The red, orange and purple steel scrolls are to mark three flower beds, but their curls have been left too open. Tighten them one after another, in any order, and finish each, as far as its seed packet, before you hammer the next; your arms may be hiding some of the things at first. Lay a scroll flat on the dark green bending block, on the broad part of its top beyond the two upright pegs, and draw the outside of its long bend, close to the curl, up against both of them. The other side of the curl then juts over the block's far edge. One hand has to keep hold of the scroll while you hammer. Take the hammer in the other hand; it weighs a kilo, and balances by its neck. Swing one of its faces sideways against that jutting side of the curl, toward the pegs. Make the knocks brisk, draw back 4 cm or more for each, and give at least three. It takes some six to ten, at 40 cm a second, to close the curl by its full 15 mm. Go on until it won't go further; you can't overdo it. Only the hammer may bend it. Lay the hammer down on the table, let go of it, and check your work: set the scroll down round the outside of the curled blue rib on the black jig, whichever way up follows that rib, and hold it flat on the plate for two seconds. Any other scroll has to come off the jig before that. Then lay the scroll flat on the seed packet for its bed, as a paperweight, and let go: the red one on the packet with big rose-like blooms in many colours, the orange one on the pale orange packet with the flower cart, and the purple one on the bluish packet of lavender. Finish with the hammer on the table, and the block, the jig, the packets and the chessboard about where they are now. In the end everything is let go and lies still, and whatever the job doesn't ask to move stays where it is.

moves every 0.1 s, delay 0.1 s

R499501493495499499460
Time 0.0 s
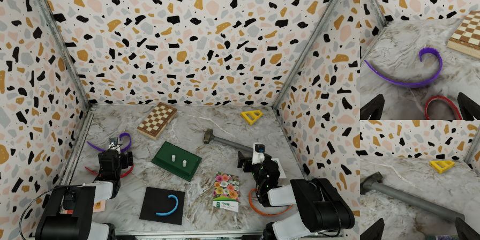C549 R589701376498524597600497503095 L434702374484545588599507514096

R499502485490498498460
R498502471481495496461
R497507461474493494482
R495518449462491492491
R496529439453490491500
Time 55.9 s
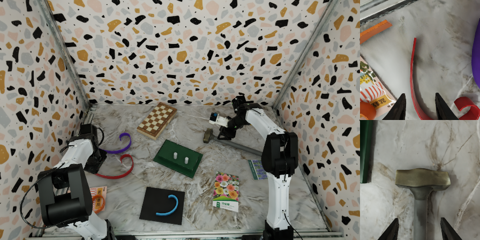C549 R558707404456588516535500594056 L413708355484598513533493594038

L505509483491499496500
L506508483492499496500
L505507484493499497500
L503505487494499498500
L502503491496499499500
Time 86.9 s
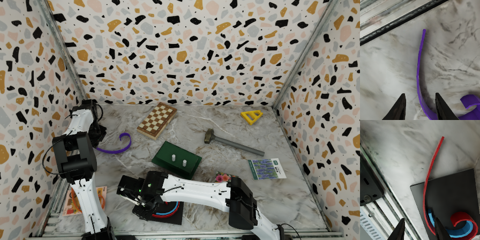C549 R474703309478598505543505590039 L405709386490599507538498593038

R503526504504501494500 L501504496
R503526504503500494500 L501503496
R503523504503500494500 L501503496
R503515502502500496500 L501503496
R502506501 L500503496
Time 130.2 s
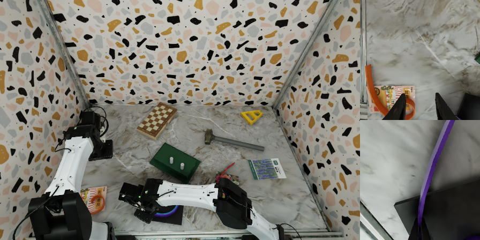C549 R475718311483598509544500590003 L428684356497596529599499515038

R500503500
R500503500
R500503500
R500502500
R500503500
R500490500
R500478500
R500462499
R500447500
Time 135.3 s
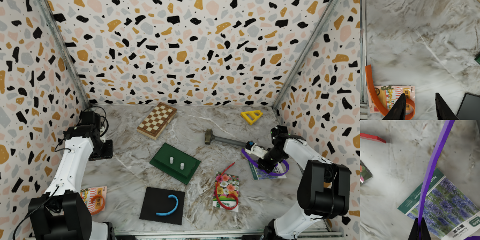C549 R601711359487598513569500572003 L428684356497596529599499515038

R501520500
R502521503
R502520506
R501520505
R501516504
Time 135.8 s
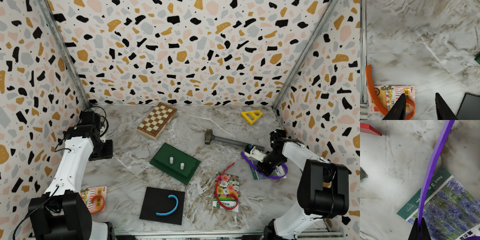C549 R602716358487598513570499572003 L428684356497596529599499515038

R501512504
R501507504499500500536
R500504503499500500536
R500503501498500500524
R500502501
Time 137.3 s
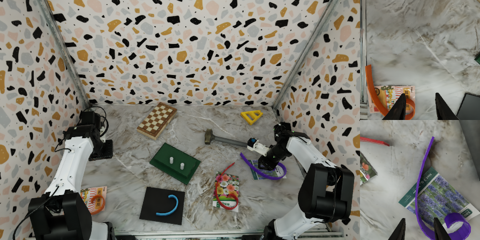C549 R602705360487598515569498572038 L428684356497596529599499515038

hold
hold
hold
R499503500
R499504499
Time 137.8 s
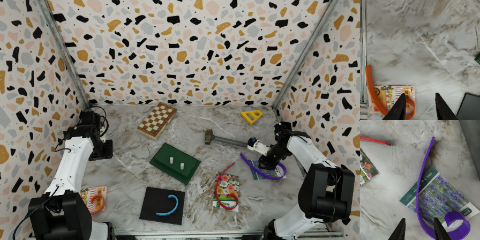C549 R602704360487598515569498572038 L428684356497596529599499515038

R499504499
R499504500
R500503500
hold
hold
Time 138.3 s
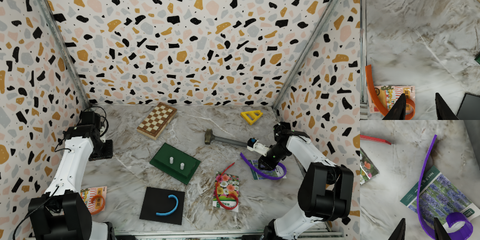C549 R602705359487598513569500572038 L428684356497596529599499515038

hold
hold
hold
hold
hold
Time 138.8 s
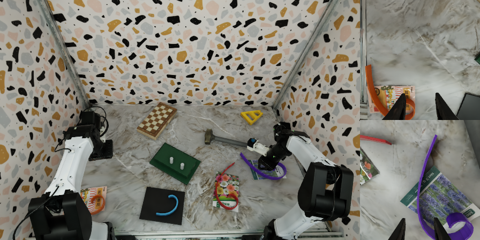C549 R602705359487598513569500572038 L428684356497596529599499515038

hold
hold
hold
hold
hold
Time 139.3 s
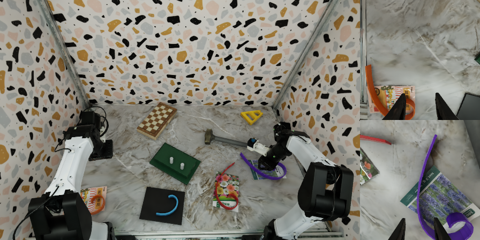C549 R602705359487598513570500572038 L428684356497596529599499515038

hold
hold
hold
hold
hold
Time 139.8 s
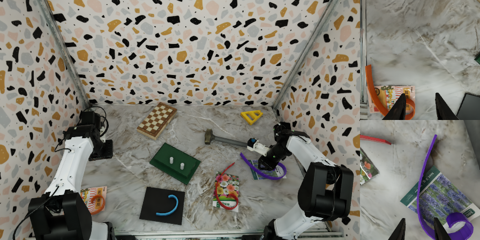C549 R602705359487598513570500572038 L428684356497596529599499515038

done
